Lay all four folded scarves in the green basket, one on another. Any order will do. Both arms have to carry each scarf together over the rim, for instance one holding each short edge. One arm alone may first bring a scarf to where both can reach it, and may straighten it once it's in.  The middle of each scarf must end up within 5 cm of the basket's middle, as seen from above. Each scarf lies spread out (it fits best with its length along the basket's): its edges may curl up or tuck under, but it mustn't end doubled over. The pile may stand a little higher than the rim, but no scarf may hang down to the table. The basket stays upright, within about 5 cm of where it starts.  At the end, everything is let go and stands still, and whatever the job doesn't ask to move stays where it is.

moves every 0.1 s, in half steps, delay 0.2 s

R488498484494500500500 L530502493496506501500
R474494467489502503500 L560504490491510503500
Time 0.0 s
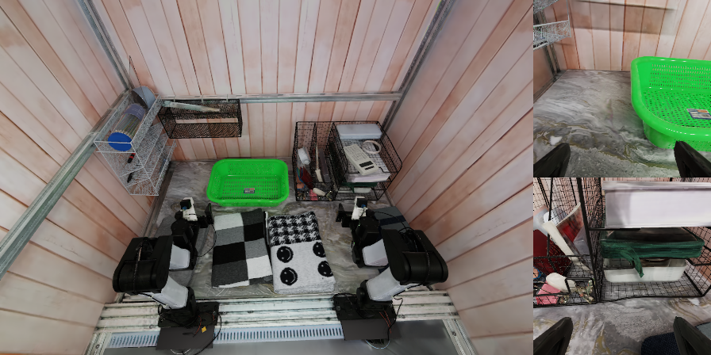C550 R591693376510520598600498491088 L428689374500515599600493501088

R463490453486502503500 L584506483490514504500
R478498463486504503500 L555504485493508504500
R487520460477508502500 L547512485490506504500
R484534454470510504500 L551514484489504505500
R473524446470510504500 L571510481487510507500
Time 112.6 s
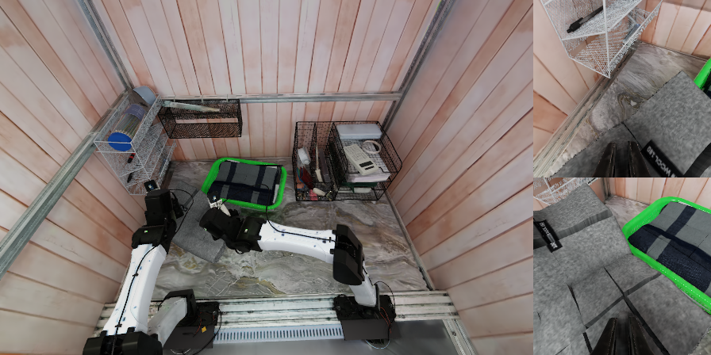C550 R457666349456556570586503552009 L408660357459554574587499549009

R499504501
R497504500
R499504501
R499504501
R515484516500496500493 L515488507499496499492
R532464530501492501493 L531472515499492499492
R546444542501488501493 L541460522499488499492
R539444529500488503493 L521468513497486500492
R541440528500484506493 L515482516496482501492
R542450532499482504492 L518494524493482501492
R546460542499480501492 L529492542493482501492
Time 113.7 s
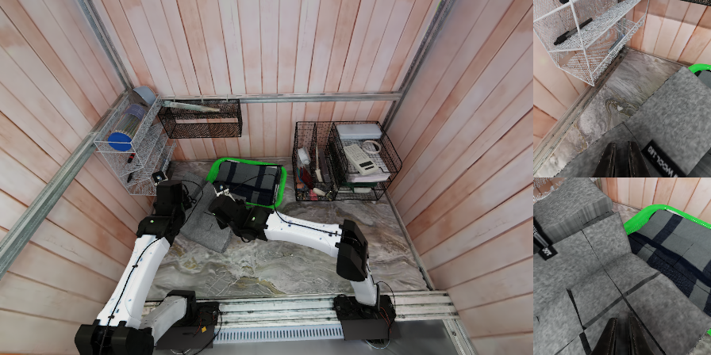C550 R463661359456555571585502552009 L416653362459552575587497550009

R538470533499484501492 L521494530494484503492
R536474537500484503492 L516496531494484503492
R533474537499482504492 L515498536494482503492
R537472547500482506493 L525498551494484503492
R531472534500484506492 L516502537494486503492
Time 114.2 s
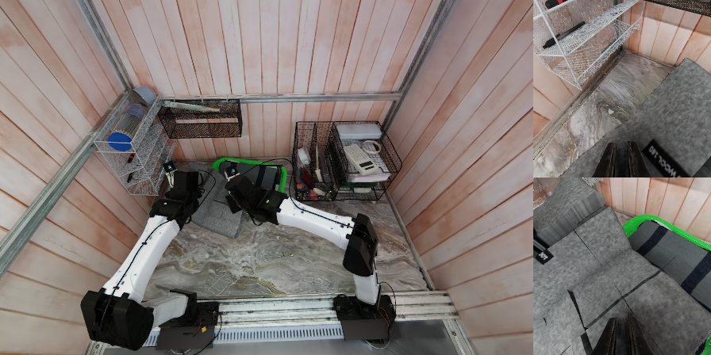C550 R471658370453557567583502556009 L423651372455553572584497554009

R530468540503486509492 L515506536493488504492
R526466541503484509492 L515504538494486506492
R529464553504482510493 L523500556494486506492
R522466540503484509492 L516506540494488506492
R519466546504486510492 L515510538491488506492
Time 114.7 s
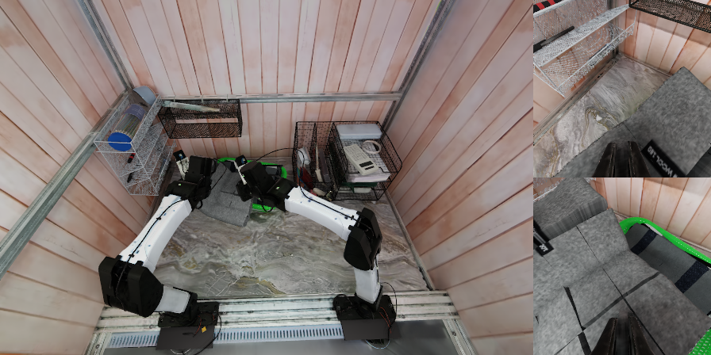C550 R479659382451558565581503559009 L430650384453553571582496557009

R512474550504484510492 L513512540493488507492
R514486561503482509492 L520508556493488507492
R510498548501484507492 L515516538493490507492
R512510550500484506493 L515528536490490507492
R508512548501482507492 L515532538490488507492
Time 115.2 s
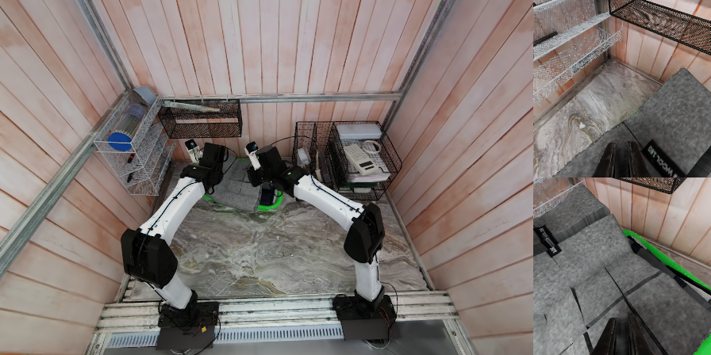C550 R487655396448555565580505560009 L436650396452552570580495559009

R509512558503482509492 L519534551491488508492
R517520567503484509492 L525544554491488508492
R521524568503484509492 L523552550489488508492
R515520558506482509492 L520552544491488508492
R508518548506482509492 L516548537491488508492
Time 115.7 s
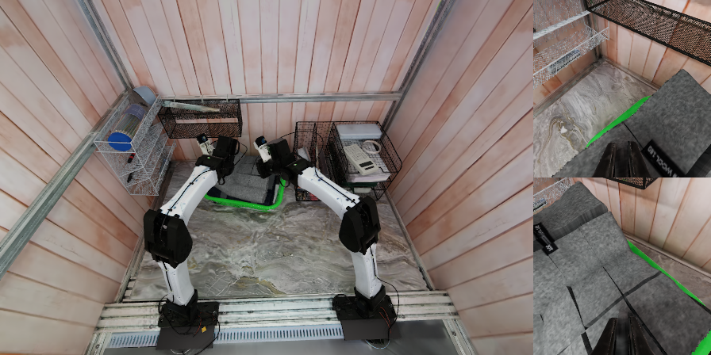C550 R494661409446555563578507562009 L443655408450553568579495561009

R504516541506482509492 L511546528491488508492
R502512540504482510492 L511542528491488508492
R495526527506484509492 L501558513490490510492
R490540513504486507492 L493578498490492510492
R483556497503488500492 L486594488488492511492
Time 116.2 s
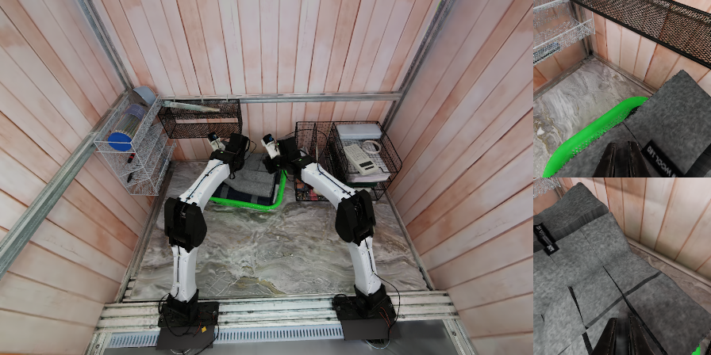C550 R499668419443554561576508564009 L449661417448553567577494564009

R480570491499488493492 L485594490491492511492
R482562493499490493492 L486570494496494507492
R486556494499492493492 L487566493494496506492
R487552493497492494492 L487562493491498506492
R486550491496492493492 L489560491490498504492
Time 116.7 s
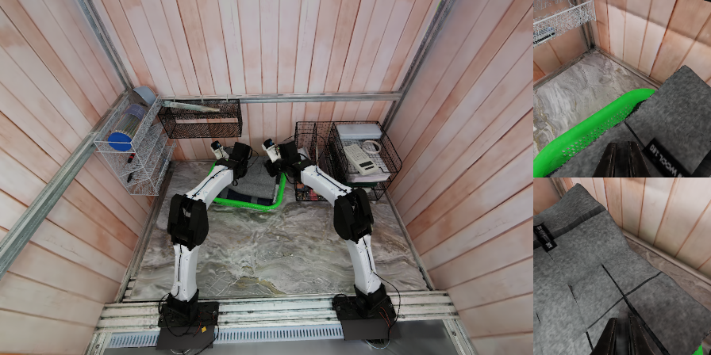C550 R499676420444556561575504566009 L447673417445551566575496566009

R486548488494492494492 L490552490487500504492
R486548488494494494492 L493554487487500504492
R487546487494494497492 L495554486486500505492
R487550487494496497492 L495556486486500505492
R487556487492496497492 L493556487486500505492
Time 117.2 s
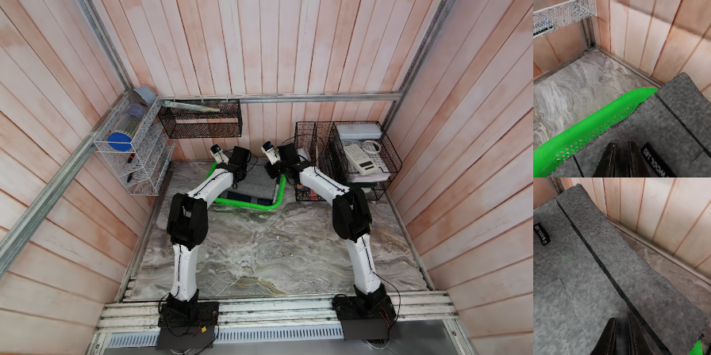C550 R500679421445557561574500567009 L446677417444550566574495567009

R488558484490496496492 L492558486484500504492
R488556484490496496492 L492558486483500505492
R488550484492496497493 L495554486483502505492
R488546484492496497493 L495550486483502505492
R488546484490496498493 L495550486483502505492
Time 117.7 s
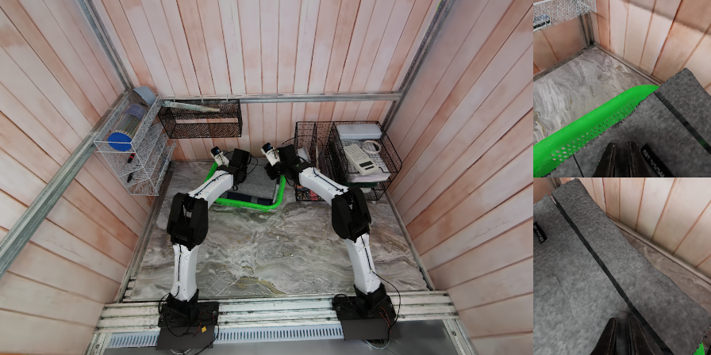C550 R500681421446558561574499567009 L446679418445550567574494566009

R489544483490496498493 L496548484483502505492
R489544483490496498493 L497546486483502505492
R489540483490496498493 L496546484483502505492
R490530484492496500493 L496542487483502505492
R492524486492496500493 L497538489484502504492
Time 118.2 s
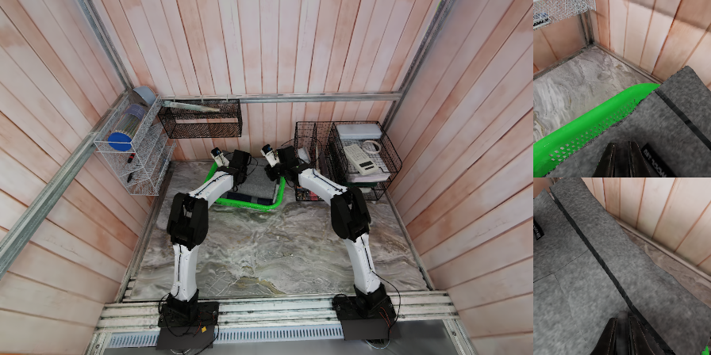C550 R499683420446559560574499567009 L446681417445550567575494566009

R495520489493498498493 L499530490487502504492
R496516490494498500493 L500520492490502501492
R497514491494498500493 L500514494493500501492
R499514493 L501510496
R499510493 L500508497
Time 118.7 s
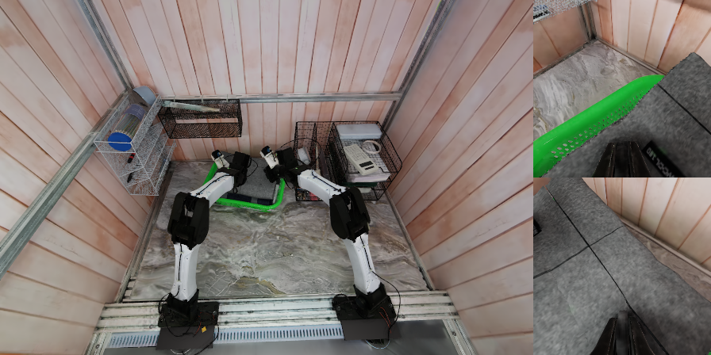C550 R499685420446559560574499568009 L445684416444552564575499567009

R499510496 L501506499
R499510496
R500508497
R500508497
R500508497
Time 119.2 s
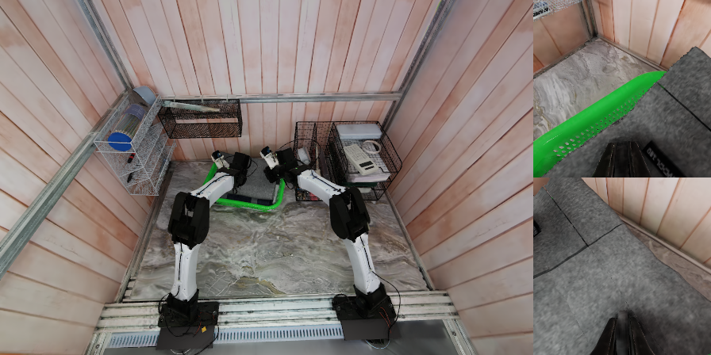C550 R498685419445559559573500568009 L445685416443553563575501567009

R500506497
R500506497
R500504497
R500504497
R500504497
R500504497
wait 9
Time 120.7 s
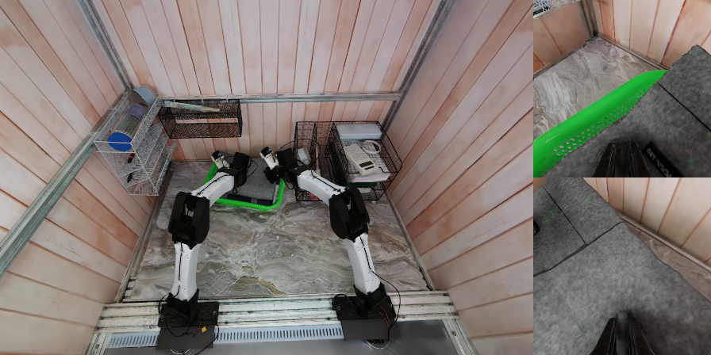C550 R498686419445560558573501568009 L445686416443553563574501567009

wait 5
R500500500499500499523 L500498500500500500522
R500500500499500499523 L500498500500500500522
R500500500500500500517 L500498500500500500517
R510498510
R510498510
R508498509
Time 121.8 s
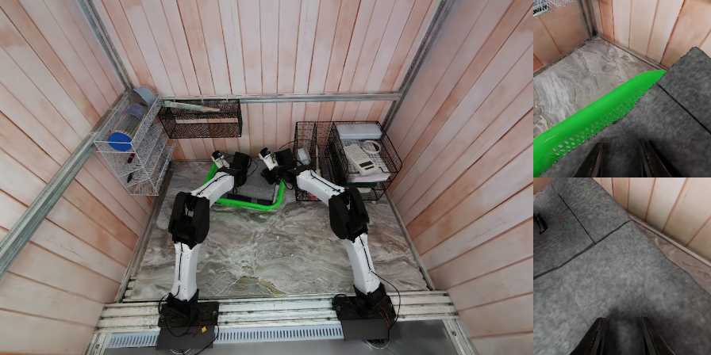C550 R497686418444561557572502569030 L445685416444554563574500567029

R508454509 L499454499
R508410509 L497410500
R507390482 L486392477
R506376458508504503500 L473390451
R508378434513504504527 L460412422503498503527
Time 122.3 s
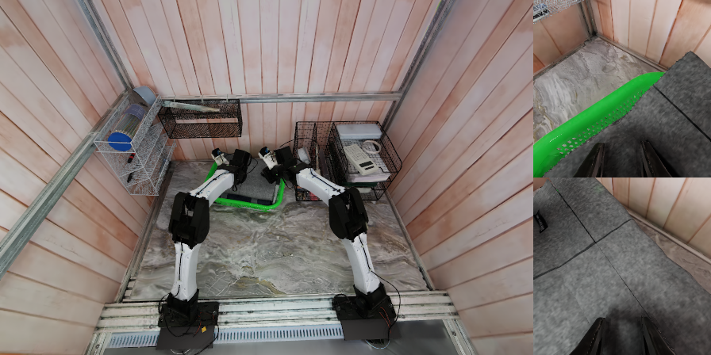C550 R498684417446565554572503569030 L446679417445555563575500566029

R501364418518502507527 L455412413507498502527
R497368442522500512514 L467422440511500500514
R495372463525502515500 L471430456513500502500
R501378463525504515500 L467438451511498503500
R504382452524504513500 L459440440508498503500
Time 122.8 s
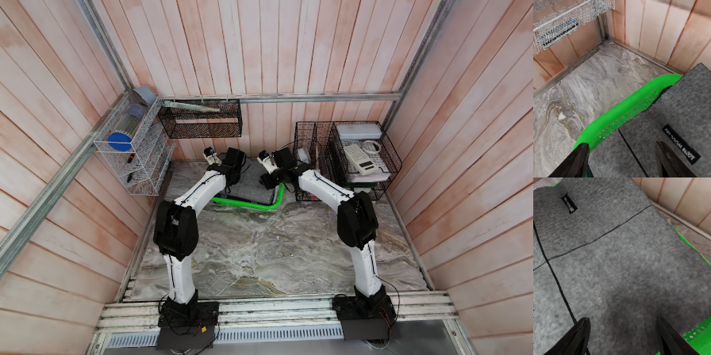C550 R497679402448570549571504570057 L442671404445557562576502565056

R504372449527504516500 L456430437513498502500
R496366467529504519500 L463428455514498500500
R496372476529504519500 L467436463513498502500
R499382484528506517500 L471448467511498503500
R500392483527504516500 L470458463508498503500
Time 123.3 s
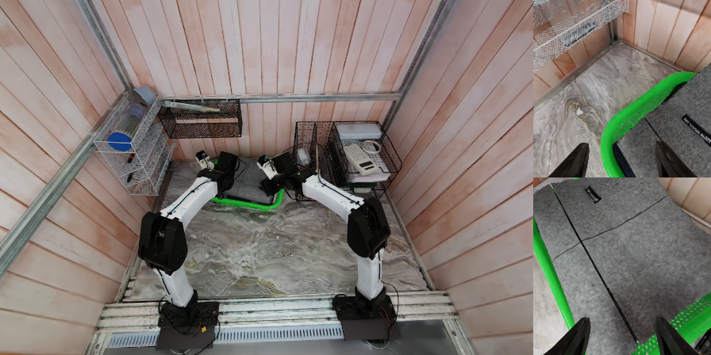C550 R498675392449570549572503570057 L437666395445556562576501565056

R499390484525504517500 L469454466508498503500
R500388489525504517500 L472450471511496503500
R502388490525504517500 L472452474511496503500
R502394490525504517500 L474458473508498503500
R500396489525502517500 L474458473508498503500
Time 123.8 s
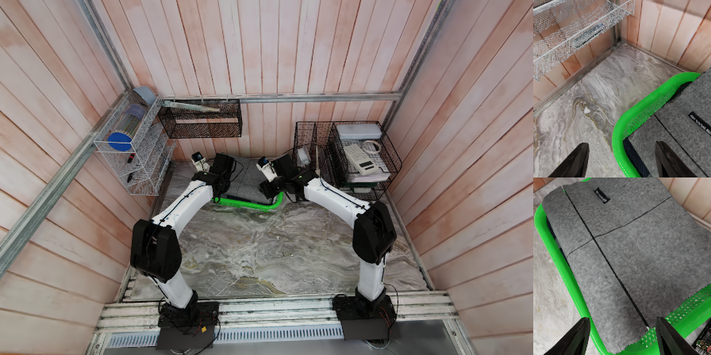C550 R498673388449570550572503569057 L435664390446557562576502565056

R502398490525502517500 L474456473508498503500
R501398496525504517500 L476458478510496504500
R501398501525504517500 L479462484510496504500
R500400506525504517500 L479464487510496504500
R500402506525502517500 L480466488510496504500
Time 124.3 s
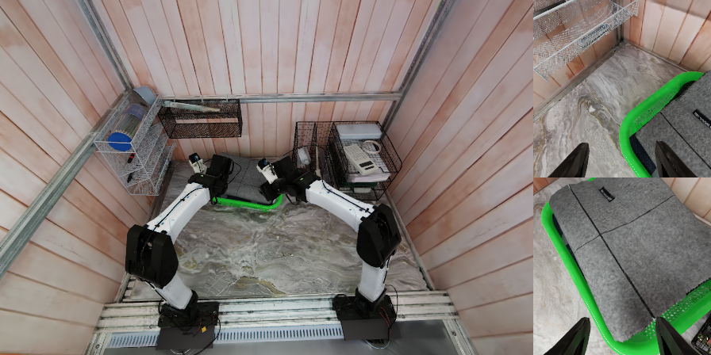C550 R499672385450570550572503569057 L434663387446557562576502565056

R500402506525502517500 L480464488510496504500
R500402506525502517500 L480464488510496504500
R498406507524502516500 L482466490510496504500
R497426508520502514500 L485474495508496503500
R496456507511500509500 L492486500506498503500
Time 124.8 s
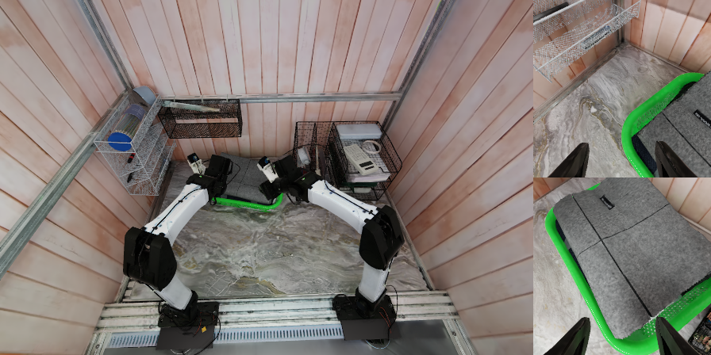C550 R499665385448566554573501569057 L433660386445555563576501565056

R496482507506500503500 L497496503
R496498504
R496498504
R497498503
R497500503
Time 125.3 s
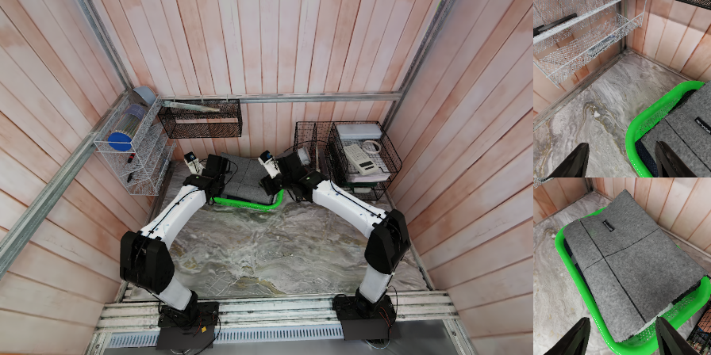C550 R499660385446561558573500568057 L431659386444553564575500566056

R497504503
R499506501
R499508501
R499510501
R500512500
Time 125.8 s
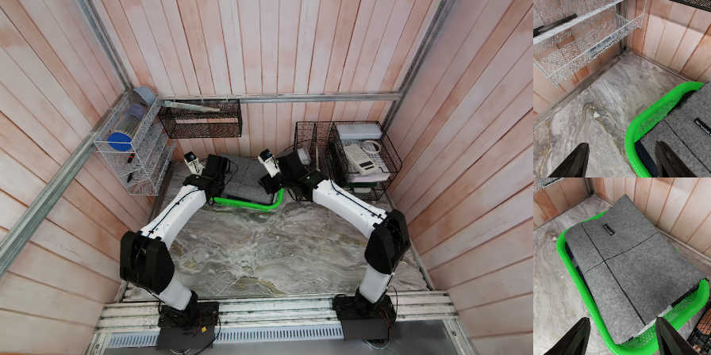C550 R498658386445560558573500568057 L431659386444553564575500566056

R500510500
R500508500
R501506499
R501504499
hold
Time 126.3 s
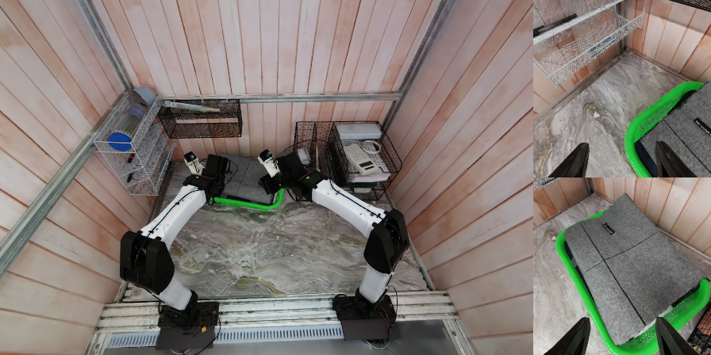C550 R498659386445560558573500568057 L431659386444553564575500566056

hold
hold
hold
hold
hold
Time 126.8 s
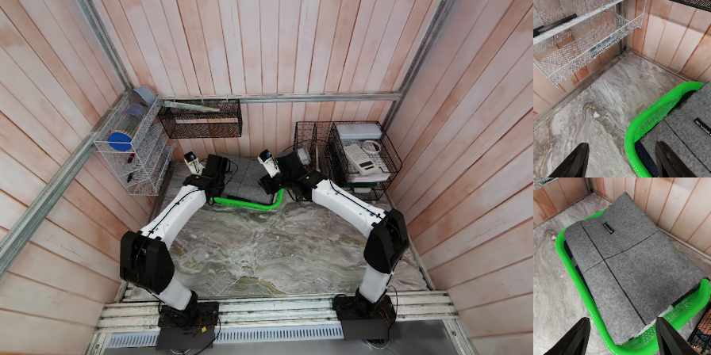C550 R498659386446561558573500568057 L431659386444553564575500566056

hold
hold
hold
hold
hold
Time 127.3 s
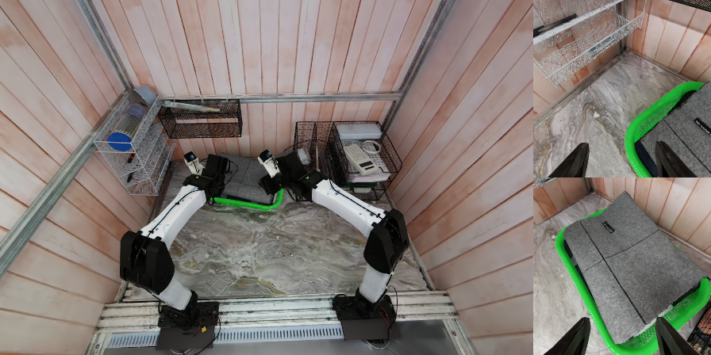C550 R498660386446561558573500568057 L431659386444553564575500566056

hold
hold
hold
hold
hold
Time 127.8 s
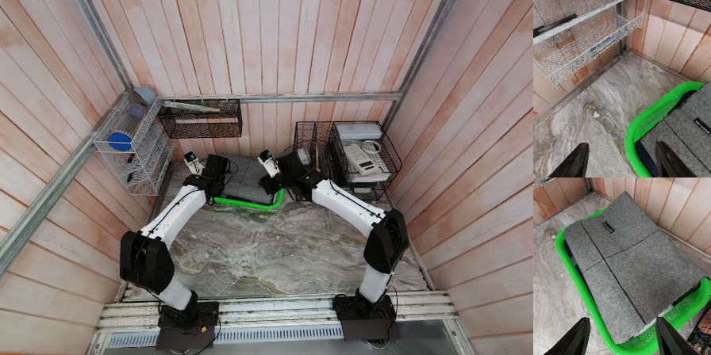C550 R498660386446561558573500568057 L431659386444553564575500566056

done
